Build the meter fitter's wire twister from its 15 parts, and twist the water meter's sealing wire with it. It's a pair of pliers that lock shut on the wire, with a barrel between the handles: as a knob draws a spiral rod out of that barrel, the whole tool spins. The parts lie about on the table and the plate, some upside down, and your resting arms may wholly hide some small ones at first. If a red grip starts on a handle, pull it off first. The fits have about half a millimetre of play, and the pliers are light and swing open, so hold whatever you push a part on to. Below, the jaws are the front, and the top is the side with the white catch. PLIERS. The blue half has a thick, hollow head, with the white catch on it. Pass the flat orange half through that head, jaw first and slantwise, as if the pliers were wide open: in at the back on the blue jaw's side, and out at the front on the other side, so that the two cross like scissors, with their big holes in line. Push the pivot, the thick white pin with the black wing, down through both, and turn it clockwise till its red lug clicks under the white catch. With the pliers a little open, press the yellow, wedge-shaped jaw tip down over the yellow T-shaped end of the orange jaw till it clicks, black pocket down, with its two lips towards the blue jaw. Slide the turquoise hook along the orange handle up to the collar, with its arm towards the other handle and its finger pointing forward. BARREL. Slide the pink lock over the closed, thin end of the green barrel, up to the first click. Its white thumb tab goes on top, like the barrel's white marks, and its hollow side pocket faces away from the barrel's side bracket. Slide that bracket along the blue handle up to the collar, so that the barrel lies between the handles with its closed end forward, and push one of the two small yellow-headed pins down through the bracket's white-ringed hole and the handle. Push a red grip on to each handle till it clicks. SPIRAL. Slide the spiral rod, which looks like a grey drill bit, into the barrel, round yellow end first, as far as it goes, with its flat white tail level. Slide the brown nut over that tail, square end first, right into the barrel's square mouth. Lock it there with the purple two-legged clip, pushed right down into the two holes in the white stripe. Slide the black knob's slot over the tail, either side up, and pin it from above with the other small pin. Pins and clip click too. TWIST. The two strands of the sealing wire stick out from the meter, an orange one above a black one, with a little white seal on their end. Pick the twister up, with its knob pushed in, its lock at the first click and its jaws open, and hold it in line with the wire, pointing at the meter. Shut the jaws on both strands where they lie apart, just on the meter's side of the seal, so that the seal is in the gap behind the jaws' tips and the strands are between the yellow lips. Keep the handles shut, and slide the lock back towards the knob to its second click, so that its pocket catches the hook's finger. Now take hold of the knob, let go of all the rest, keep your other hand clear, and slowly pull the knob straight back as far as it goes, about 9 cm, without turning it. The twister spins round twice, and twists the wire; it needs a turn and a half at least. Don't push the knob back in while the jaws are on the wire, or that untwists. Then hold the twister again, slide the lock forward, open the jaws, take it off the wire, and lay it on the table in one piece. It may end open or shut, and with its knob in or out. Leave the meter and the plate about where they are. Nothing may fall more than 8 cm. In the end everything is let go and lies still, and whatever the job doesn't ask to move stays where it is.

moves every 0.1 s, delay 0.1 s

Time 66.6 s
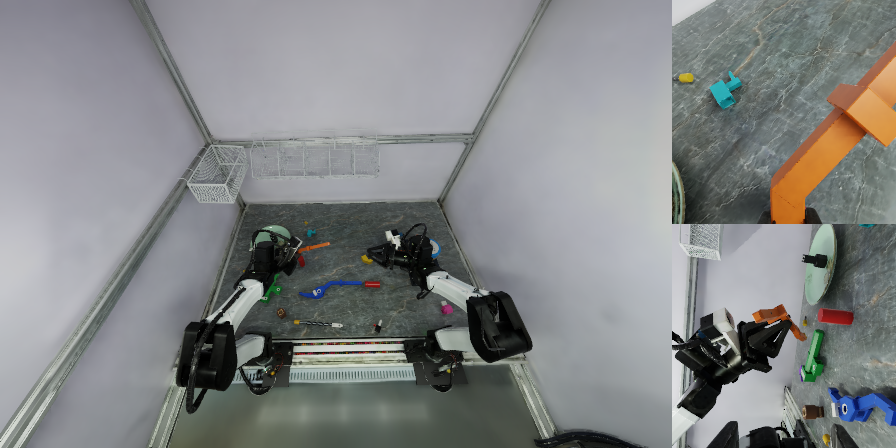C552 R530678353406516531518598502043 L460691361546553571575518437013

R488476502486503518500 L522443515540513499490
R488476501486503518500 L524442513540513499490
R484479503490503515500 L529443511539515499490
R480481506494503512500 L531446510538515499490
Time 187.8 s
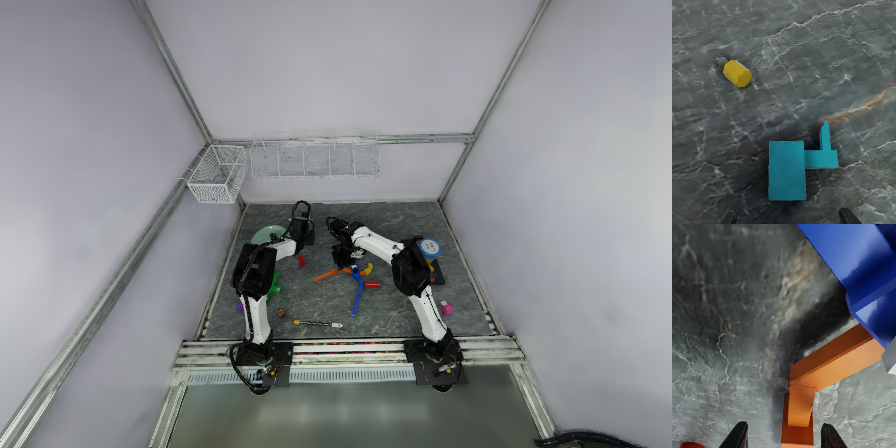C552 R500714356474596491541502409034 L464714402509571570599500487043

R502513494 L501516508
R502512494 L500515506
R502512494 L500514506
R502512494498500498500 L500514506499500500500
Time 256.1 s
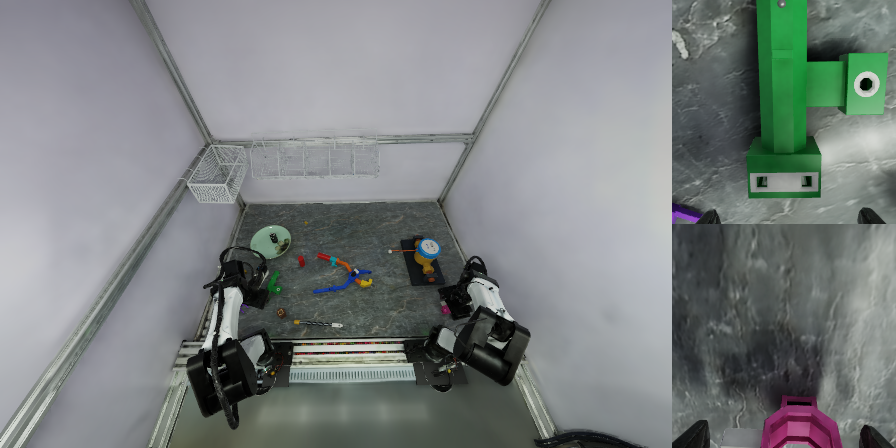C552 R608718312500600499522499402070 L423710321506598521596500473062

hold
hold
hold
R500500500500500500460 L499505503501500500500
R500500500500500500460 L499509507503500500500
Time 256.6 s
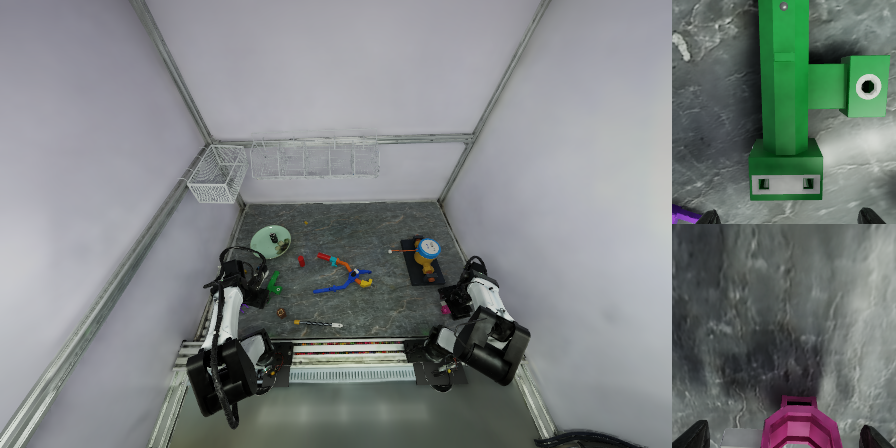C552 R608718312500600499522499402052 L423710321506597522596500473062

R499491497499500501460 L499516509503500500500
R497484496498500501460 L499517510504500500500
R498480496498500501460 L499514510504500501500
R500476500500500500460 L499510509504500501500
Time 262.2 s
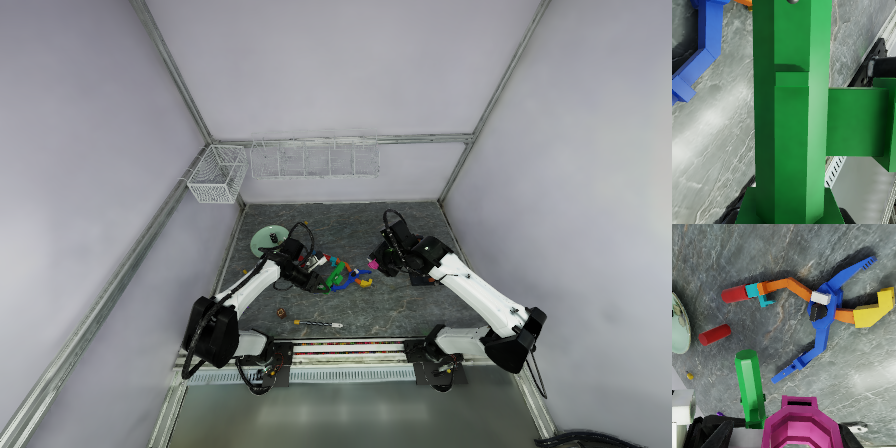C552 R531668337460585535565553446047 L490691321574564479554425462039

R480500508503499505490 L520482496495504490490
R483499508503499505490 L515483499497503491490
R486500508503500505490 L514484500498503492490
R487502509503500504490 L513485500498503492490
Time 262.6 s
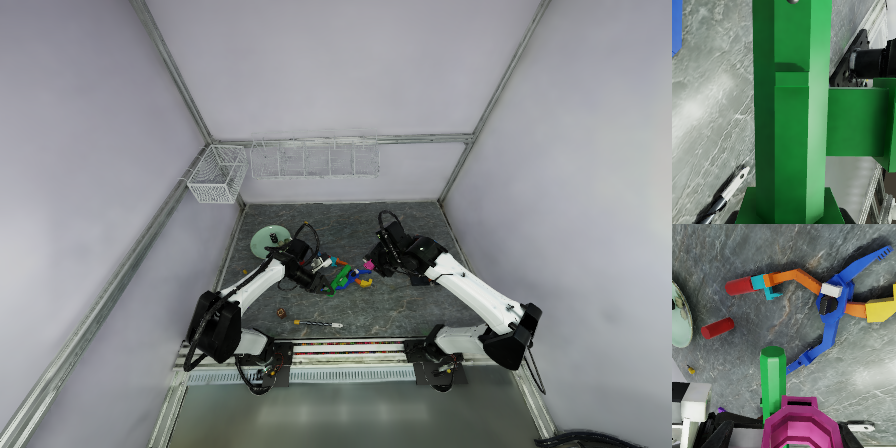C552 R528669337459585534565553447047 L493690319576560474551421465039

R488505508502500503490 L514485498498504492490
R488509508502499502490 L514485498498504492490
R489510507 L514485498499504492490
R490508507 L511485501499503493490
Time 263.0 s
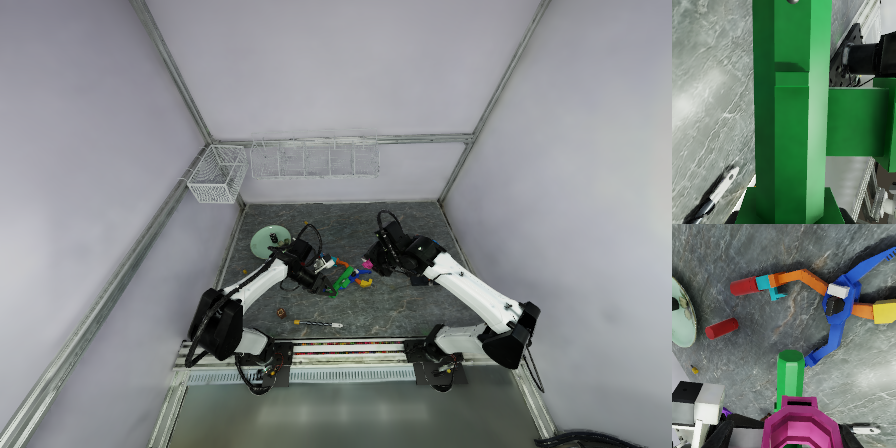C552 R527670338459584534565554447047 L495690317576558470548420466039

R491506506 L509485502500502493490
R492505506502500503490 L507486503500502494490
R492504506 L507486503500502494490
R492504505 L507486503501502494490
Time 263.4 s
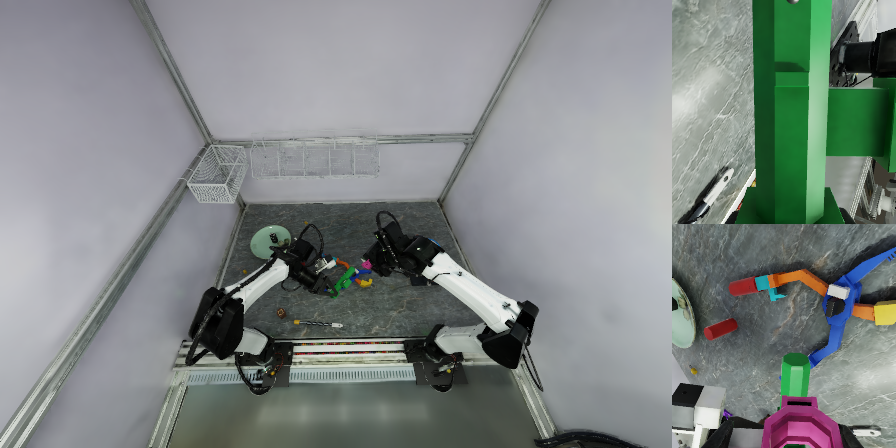C552 R527671338458584535565554447047 L496690317576558470548419466039

R493502505 L506486502500502494490
R494501504 L505489500500502495490
R496501502 L503493499500501496490
R498500501 L501497499
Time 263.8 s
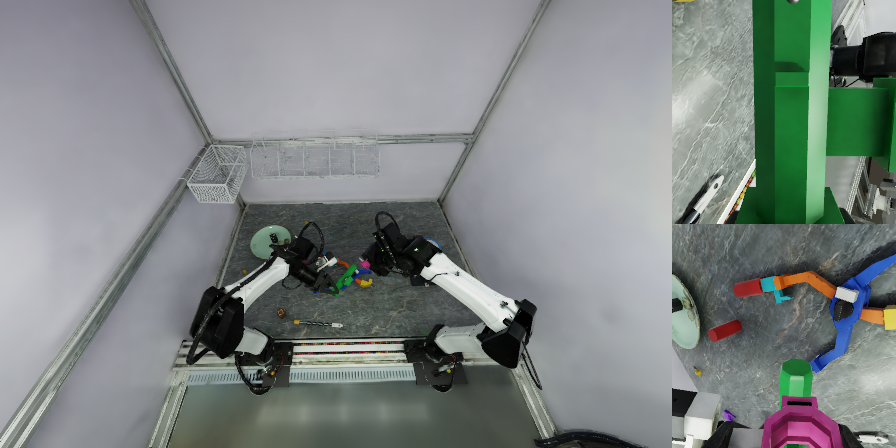C552 R525671340457583536564556448047 L497687318578554469544417465039

hold
hold
hold
hold
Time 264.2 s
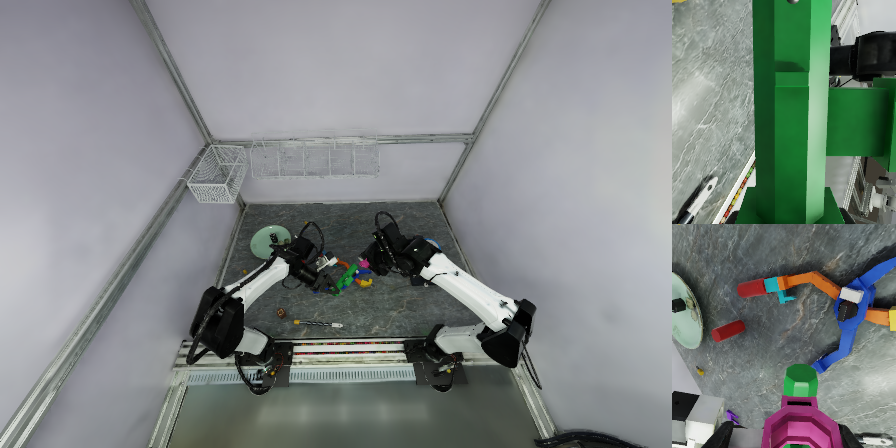C552 R525671340457582536564557448047 L498686318579553469543417465039

hold
R501503504
R501506509501501499490
R500512516
R500517522502502499490
R497521524
R494520522
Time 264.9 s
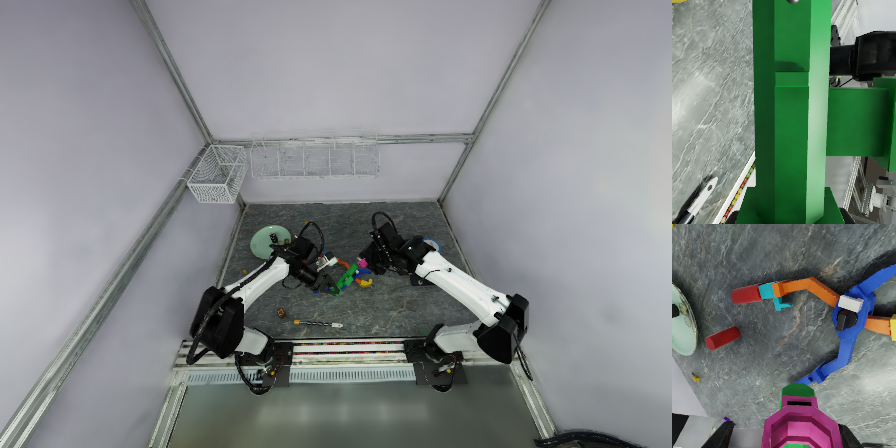C552 R524677344458584536564555446047 L498686318579553469543417465039

R493512515503500501490
R493509512503500502490
R494508510503501501490
R494510509
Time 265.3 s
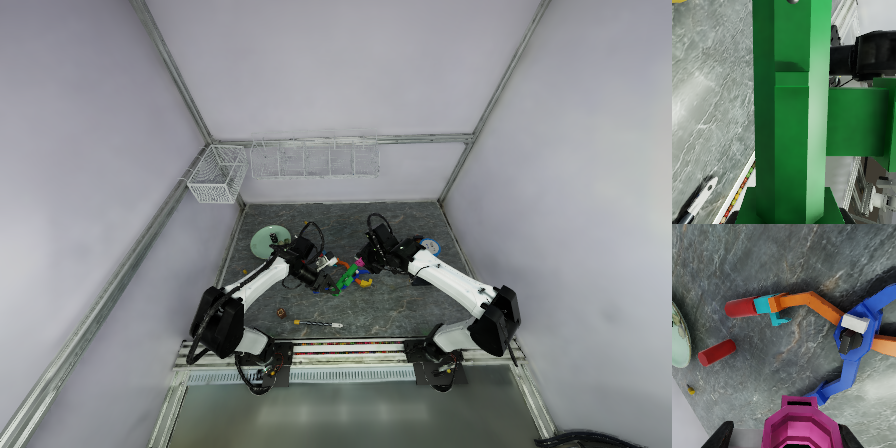C552 R522682347458583536564555446047 L498686318579553469543417465039

R495509508
R497506505
R496503502
R496503499501501500490
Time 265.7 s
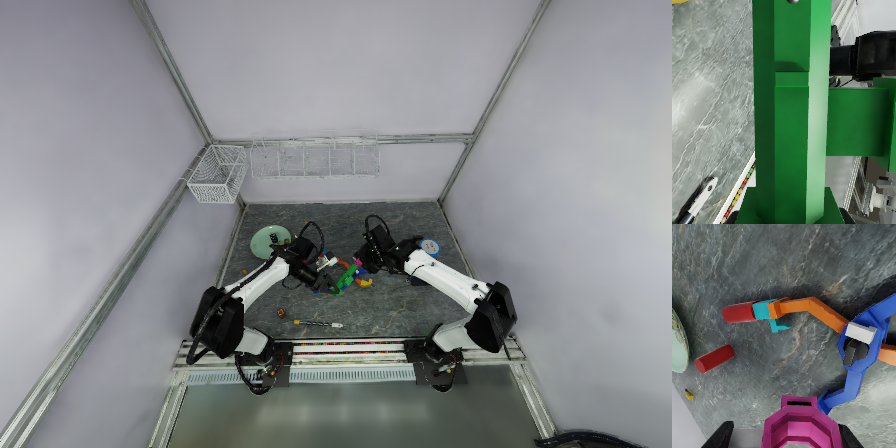C552 R520685348458583536563556446047 L498686318579553469542417465039

R497502500
R498502499
R498502499501501498490
R499502499
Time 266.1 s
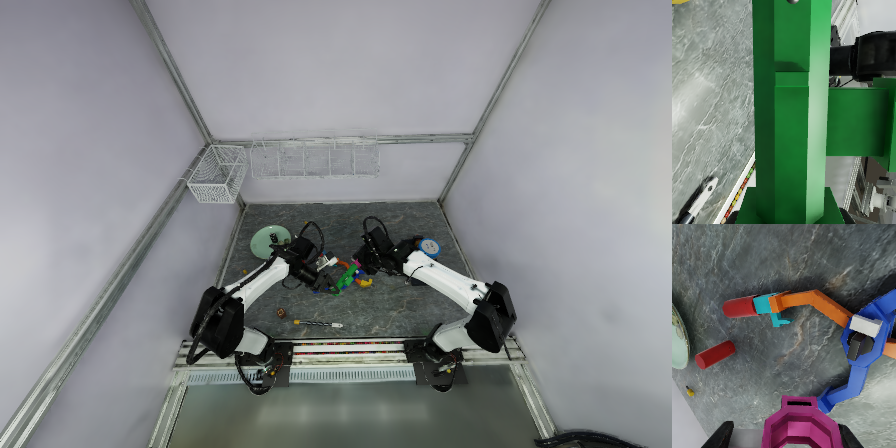C552 R518686347457583536563556446047 L498686318579553469543417465039

hold
R503500503
R503500503
R503500503
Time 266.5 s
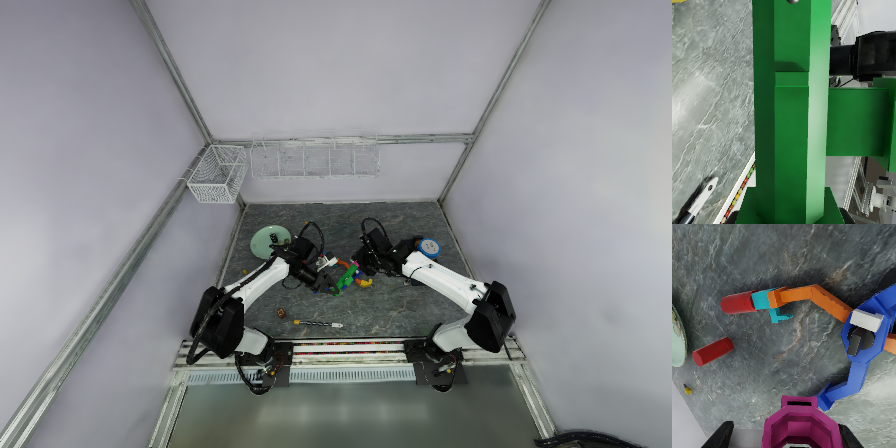C552 R518686346458583536564555446047 L498686318579553469543417465039

R502500502
R502500501
hold
hold
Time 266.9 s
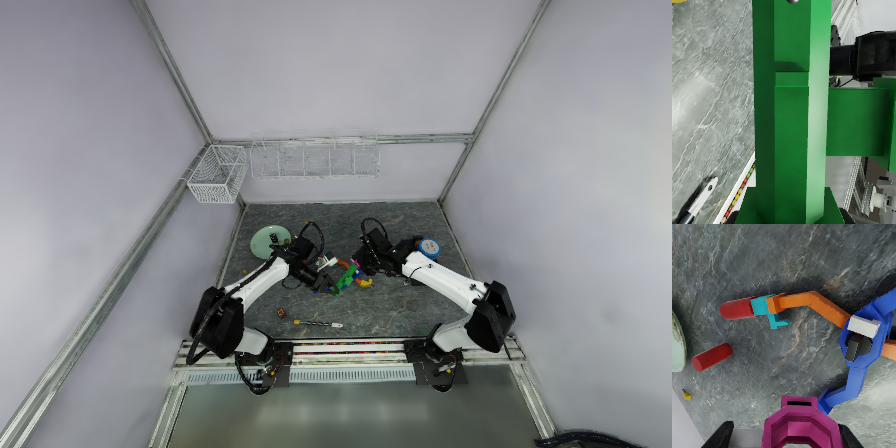C552 R519686347459583537564555446047 L498686318579553469542417465039

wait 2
R498498499
R496496499500499501490
R495497497
R496497496
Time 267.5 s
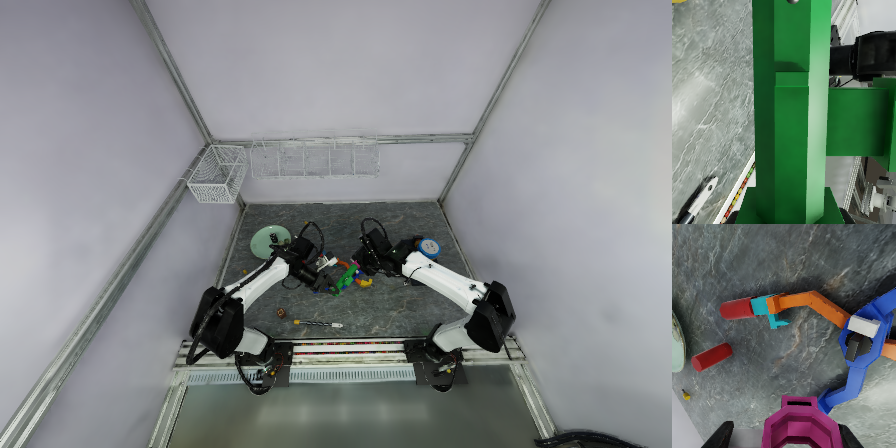C552 R518686347459583537564555447047 L498686318579553469543417465039

R495496494
R494496494
R494495493
R495495495
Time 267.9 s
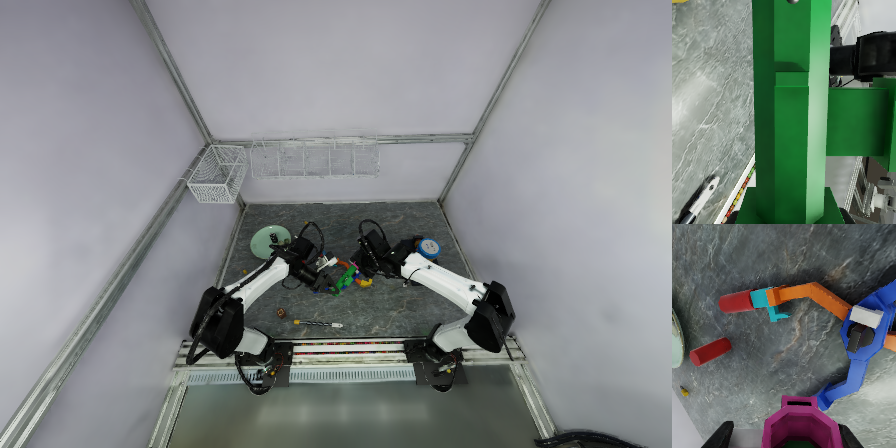C552 R516686345459584536565555447047 L497686318579554469543417465039

R498497498
R500498501
R501498501
R501498501
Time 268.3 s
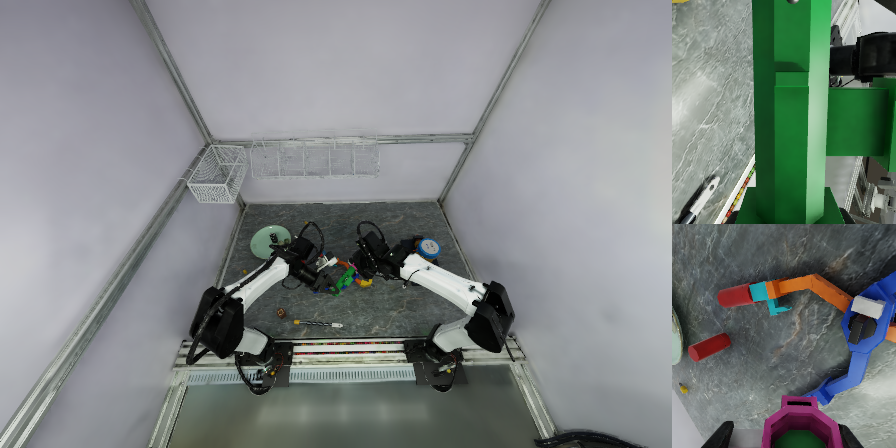C552 R516686344459584536564555447047 L497686318578554469543417465039

R500498501
R500498501
R501498501
R500498501
R500498501
R500498501
R500498501
hold
R500498501
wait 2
R495496495499498503490 L501499501501500499490
R490494490498497506490 L502498503502500499490
R489495488498497506490 L502498505503500498490
R488496486498497505490 L503498506504500498490
R489497487498497503490 L502498504
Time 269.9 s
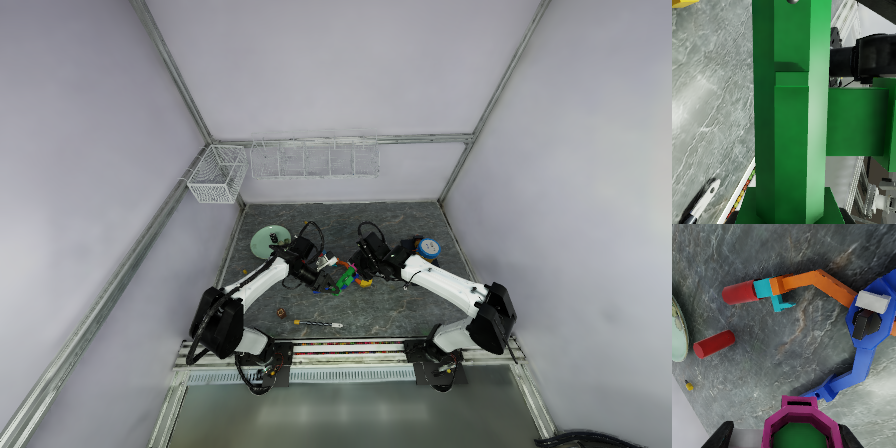C552 R515686343457582537563557447047 L498686318579554470542417464039

R489497488498497502490 L502498503
R490497489499498502490 L501499502501500500490
R492497491499499501490 L500500499499500500490
R492497491
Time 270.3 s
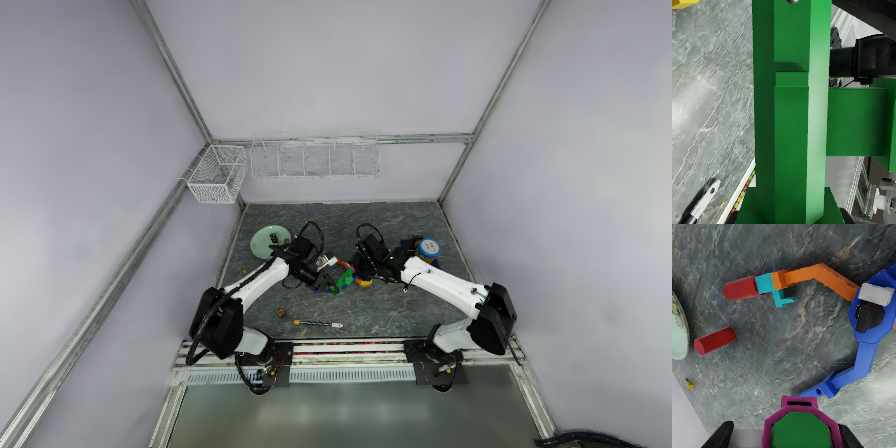C552 R514686342458582538563557447047 L498686318579554470542417464039

R491497490 L499501499
R490497489
R489497488499499502490
R488497488499498503490 L501501499499500500490
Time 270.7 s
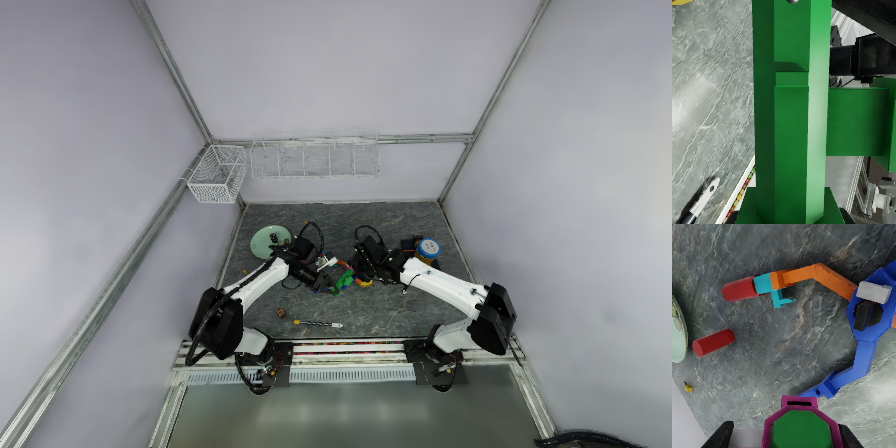C552 R514686341459583539563556447047 L497686318579554469542417464039

R487496487498498503490
R487498489498497503490 L501500501
R488500491497497503490 L501499502
R488500491497497503490 L501499502
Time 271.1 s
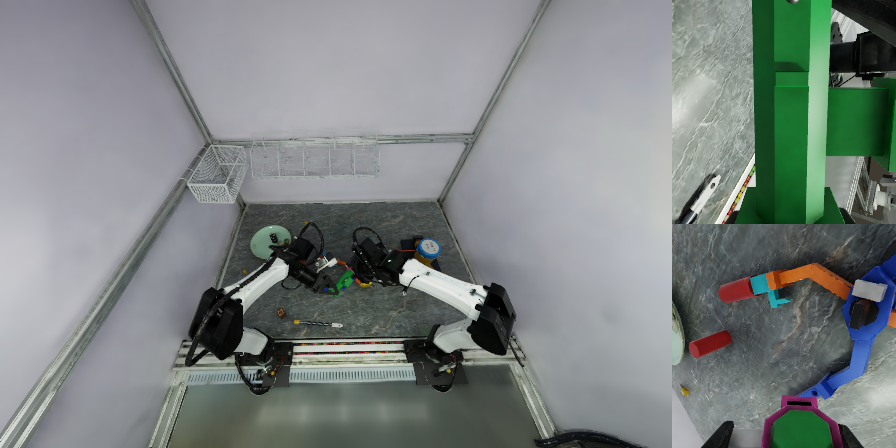C552 R514686340461583540563556447047 L497687317578554469542417463039

R487500491497497503490 L502499502
R488500491497497503490 L502499502
R488500491497497503490 L502499502
R488500491497497503490 L501499502
R488500491497497503490 L501499502
R488499491497497503490 L501499502
R488500491497497503490 L501499502
R488499491497497503490 L501499502
R488499492497497503490 L501499502
R488499492497497503490 L502499502
R488500492497497503490 L502499502
R488499492497497504490 L501499502
R490499493497497503490 L502499503
R492500495498497502490 L502499503
R494500497498497502490 L502499503
R497500499498498501490 L502499503
R498500501 L502499503
R499500502 L502499503
R501500503499498501490 L501499503
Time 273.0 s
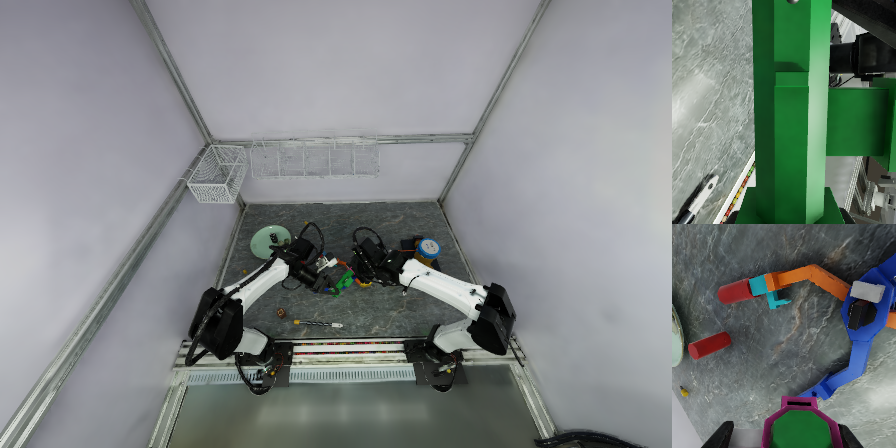C552 R514686341461583540563556446047 L498686317579553469543417464039

R502500504499499500490
R501500504
R501500503
R500500503
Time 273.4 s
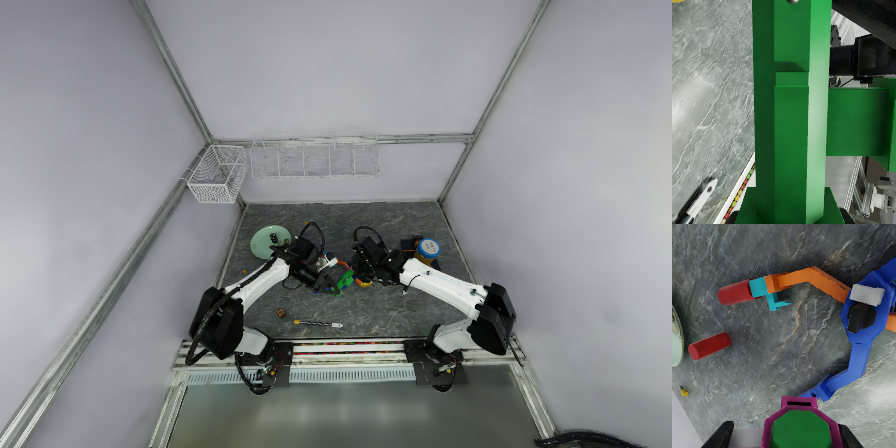C552 R515686341461583540563556446047 L498686318579553469542417465039

R500500503
R500500502
R500500502
R500500502
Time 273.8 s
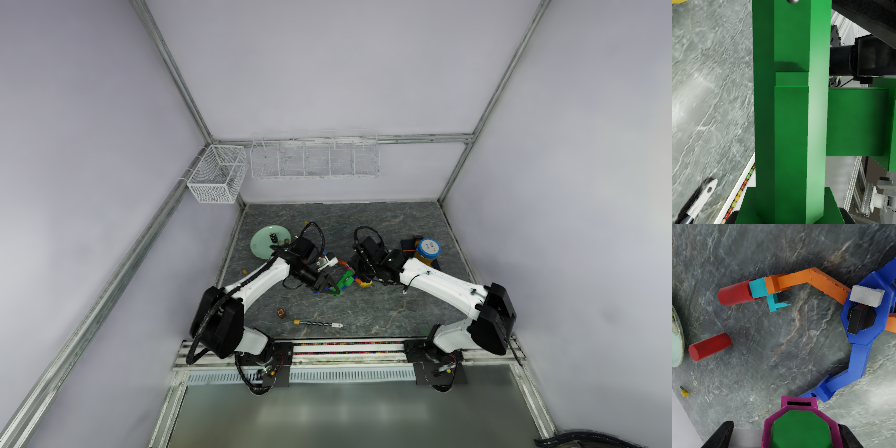C552 R515686341460583539563556446047 L498686318579553469543417465039

R500500502
hold
hold
hold
